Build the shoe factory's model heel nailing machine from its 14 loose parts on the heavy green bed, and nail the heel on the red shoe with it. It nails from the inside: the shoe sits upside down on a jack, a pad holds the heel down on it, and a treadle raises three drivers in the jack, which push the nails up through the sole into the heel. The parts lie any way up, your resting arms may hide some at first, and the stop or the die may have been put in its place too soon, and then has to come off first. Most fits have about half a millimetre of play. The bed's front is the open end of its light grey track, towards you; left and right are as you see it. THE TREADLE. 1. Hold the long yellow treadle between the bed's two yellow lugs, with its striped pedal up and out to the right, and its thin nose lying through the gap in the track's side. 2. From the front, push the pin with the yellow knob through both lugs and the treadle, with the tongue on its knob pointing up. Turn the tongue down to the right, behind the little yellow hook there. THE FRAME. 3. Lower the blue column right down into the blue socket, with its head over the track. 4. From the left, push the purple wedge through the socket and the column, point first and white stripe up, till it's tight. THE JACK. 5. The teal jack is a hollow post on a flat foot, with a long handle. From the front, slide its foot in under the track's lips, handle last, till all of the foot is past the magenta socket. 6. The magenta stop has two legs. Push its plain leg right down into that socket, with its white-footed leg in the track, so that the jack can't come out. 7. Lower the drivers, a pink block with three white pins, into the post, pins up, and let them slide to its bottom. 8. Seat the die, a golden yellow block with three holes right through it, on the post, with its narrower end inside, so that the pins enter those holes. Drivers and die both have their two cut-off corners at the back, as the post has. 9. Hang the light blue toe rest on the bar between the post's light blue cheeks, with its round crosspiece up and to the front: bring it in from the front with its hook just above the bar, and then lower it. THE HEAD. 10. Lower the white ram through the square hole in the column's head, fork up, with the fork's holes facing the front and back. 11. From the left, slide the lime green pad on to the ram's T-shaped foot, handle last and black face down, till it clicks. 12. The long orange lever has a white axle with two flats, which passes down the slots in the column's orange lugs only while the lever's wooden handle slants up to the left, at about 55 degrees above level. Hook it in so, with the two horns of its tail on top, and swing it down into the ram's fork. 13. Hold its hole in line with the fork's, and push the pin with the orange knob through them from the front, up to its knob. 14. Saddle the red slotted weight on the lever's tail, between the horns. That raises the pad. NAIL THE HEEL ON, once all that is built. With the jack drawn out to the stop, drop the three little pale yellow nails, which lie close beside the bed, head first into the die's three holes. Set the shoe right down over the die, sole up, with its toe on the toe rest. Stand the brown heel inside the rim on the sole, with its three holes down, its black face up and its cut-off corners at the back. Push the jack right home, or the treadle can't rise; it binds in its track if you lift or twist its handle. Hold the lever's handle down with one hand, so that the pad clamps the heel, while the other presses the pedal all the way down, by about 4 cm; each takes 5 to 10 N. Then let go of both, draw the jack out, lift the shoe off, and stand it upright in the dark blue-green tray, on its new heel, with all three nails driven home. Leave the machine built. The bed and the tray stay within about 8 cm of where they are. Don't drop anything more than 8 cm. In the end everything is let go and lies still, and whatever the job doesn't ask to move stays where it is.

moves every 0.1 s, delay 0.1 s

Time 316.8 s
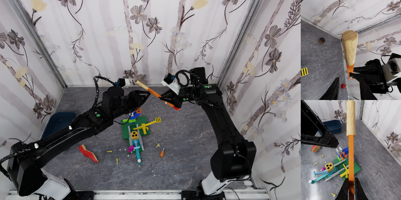C550 R514648377418549529533500594007 L496641375570526567548414483030

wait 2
L505502504
L510503509499500501500
L510504509
L512507511
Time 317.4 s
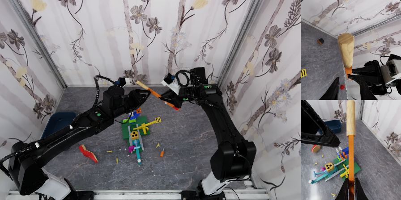C550 R514648377418549529533500594007 L497640376570525567547414483030

L510511509
L511509510
L510509509
L507506506
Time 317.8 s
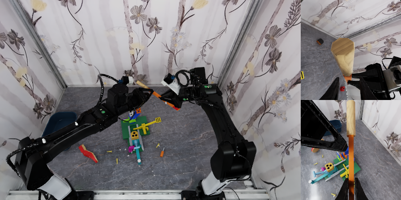C550 R514648377418549529533500594007 L500641379570526567548414483030

L506506506
L507505507
L507505507
L506506506
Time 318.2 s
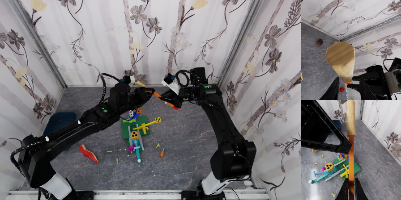C550 R514648377418549529533500594007 L502642380570526567548414483030

L505506504
L505505504
L505505504
L504506504
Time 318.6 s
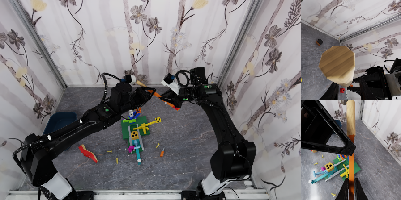C550 R514648377418549529533500594007 L503642381570526567548414483030

L503506503
L503506503
L503505502
L502505502
L502505502
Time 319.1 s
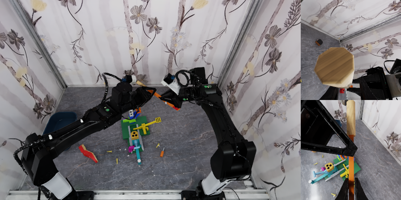C550 R514648377418549529533500594007 L503642381570526567548414483030

L501503501
hold
hold
hold
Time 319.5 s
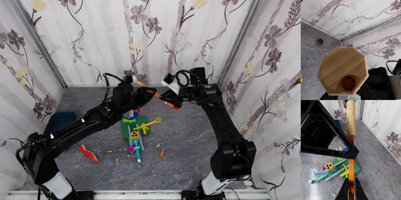C550 R514648377418549529533500594007 L504643382569527567549414484030

hold
L500500500500500500470
L500500500500500500470
L500500500500500500487
L500499500500500500487
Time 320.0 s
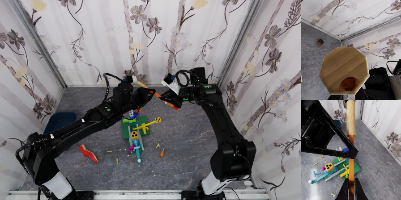C550 R514648377418549529533500594007 L503644382569527567549414484013

L500499500500500500487
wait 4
R500500500500500500514
R500500500500500500514
R500500500500500500512
L500502499
L500503499
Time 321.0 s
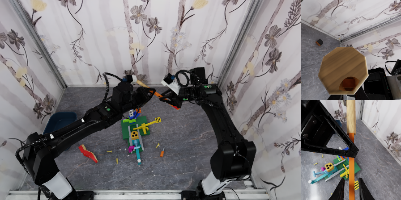C550 R514648377418549529533500594020 L504642382569526567548414484013

L500503499
R509494497 L500503500
R519489493 L499503500
R526481485497501499500 L499503500
R530472478495502499500 L499503500
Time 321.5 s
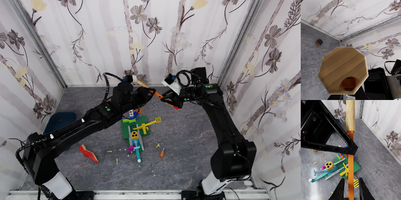C550 R517648377419550530534500594020 L504642382570526567548414484014

R515478470488503499500 L490501501499494505490
R502489465481505499500 L481499502498487509490
R493503464475508497500 L472496502499482513490
R490505466474511495500 L465488500500479514490
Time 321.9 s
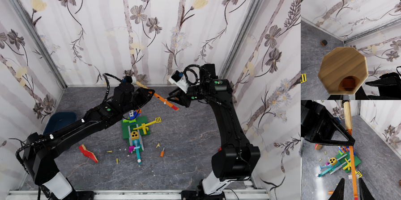C550 R522644372421555528538508592020 L502644382564531570554416489014

R491506469475513494506 L458486498501478515490
R494506471476515493506 L452484495502477517490
R496509473477517492507 L447482492503477518490
R497513474477518491500 L445482490503477518490
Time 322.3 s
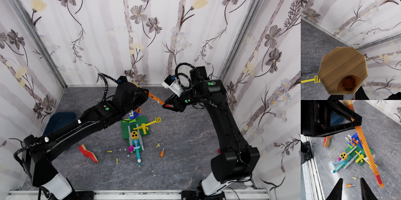C550 R517648364427565520547526584027 L493643382544540581566425501014

R497516475478519490505 L443487488503478519490
R499520475477520489500 L442491486504478520490
R500523477478521489505 L451504487503482518490
R501523477480522488500 L461516489503486515490
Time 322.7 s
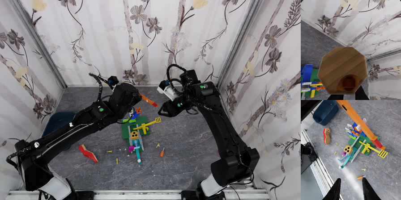C550 R513653358437576516562537570033 L481640379521542588575436513014

R502523478482523488500 L472528493501490511490
R503522478484524487500 L481531496500494508490
R504522480486525487506 L489515499502496504490
R505523482487526486506 L492501499503498501490
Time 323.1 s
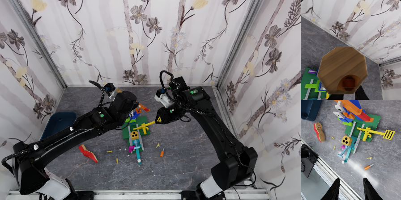C550 R511661351450586511577539550036 L474649377509545589581444520014

R506523484490526486506 L492493499504498500490
R506524486492527486500 L492494498503498501490
R507524487495527486500 L491496497502498502490
R507524488497528486500 L491496497
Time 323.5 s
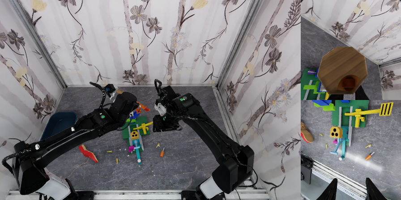C550 R510671344466594507591531528043 L474649378509543590580443519014

R508524490499529486500 L493497497
R508525491501529486500 L495498498
R509527492504529486500 L498501499
R510529492506529486500 L499503499
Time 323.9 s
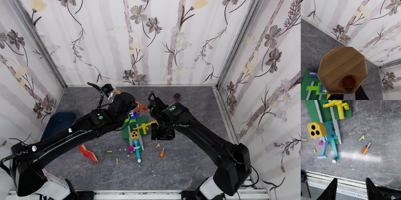C550 R509681338483598509598517505043 L472648377507541591580444519014

R512532493509529487500 L500503499
R513533495511529488500 L500502499
R512522500511523492500
R511518504511519494500
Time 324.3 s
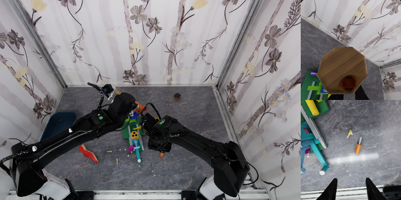C550 R510694333500599514599502484043 L472648377507541591581444519014

R510516507510515495500
R511519504509513495500
R510517502507510495500
R509515504506508496500
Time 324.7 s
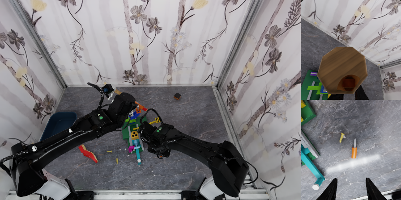C550 R512701332506598520596500472043 L472648377507541591581444519014

R507512506505505496500
R507510506504504496500
R507509505503503496500
R508509504502502496500
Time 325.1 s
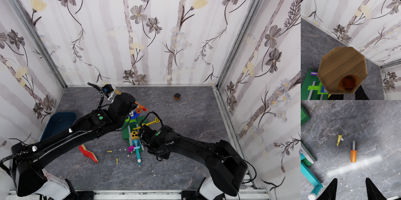C550 R512705333507597522595500468043 L472648377507542591581445520014

R509509504502502496500
R509509504502502496500
R509506504502502496500
R509503503502502496500
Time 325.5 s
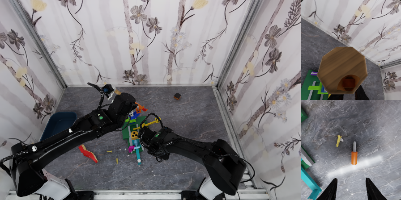C550 R512708333507597522595501467043 L472648377507542591581445520014

R509501503502502496500
R510501503501502495500
R510501502501502495500
R511501502501502495500
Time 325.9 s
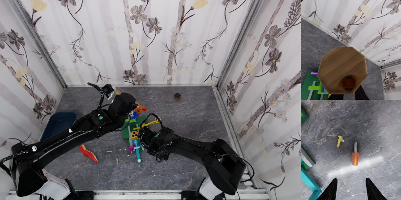C550 R511709333507597523595501467043 L472648377507542591581445520014

R509500501501501496500
R508500500500501497500
R506500499
R505500499
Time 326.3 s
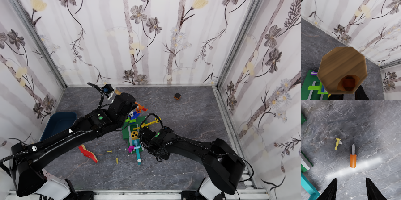C550 R513709334510597524594499467043 L472648377507542591581445520014

R503500499
hold
hold
hold
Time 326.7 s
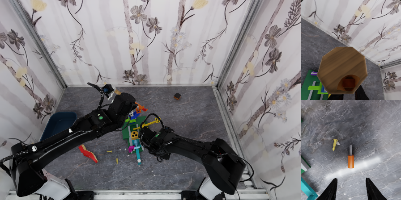C550 R514709334511597524594498466043 L472648377507542591581445520014

hold
R500508502501500500492
R501517503501500500492
R501523505501500500495
R498523508
R494518509
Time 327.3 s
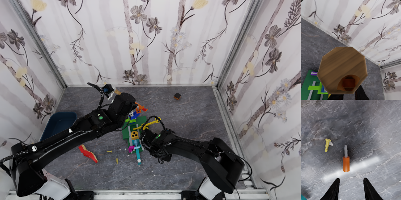C550 R516714333513597522594495465036 L472648377507542591581445520014

R493514509502499503500
R493508508502498502500
R494508507502498502500
R494508505
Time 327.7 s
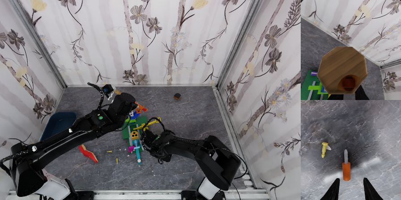C550 R516718334513597523593496464036 L472648377507542591581445520014

R496510504
R496510504
R496508505
R495506505
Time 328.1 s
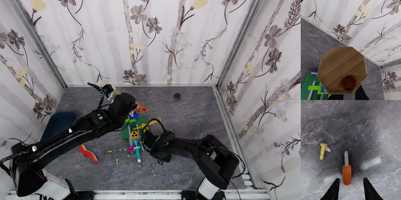C550 R516720335512597523593496465036 L472648377507542591581445520014

R496505505
R496505504
R497504503
R496503503
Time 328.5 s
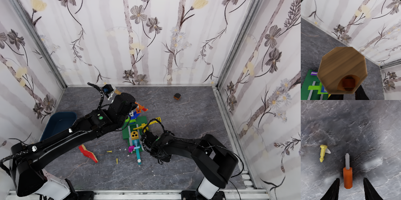C550 R516721335512596523593497465036 L472648377507542591581445520014

R496502502
R497502502
R497502502
R497502502
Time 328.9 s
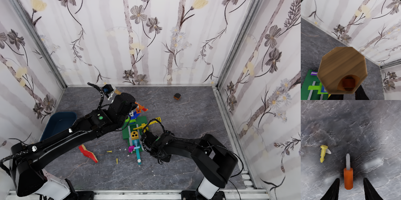C550 R515722335512596524594497465036 L472648377507542591581445520014

R498501501
hold
hold
hold
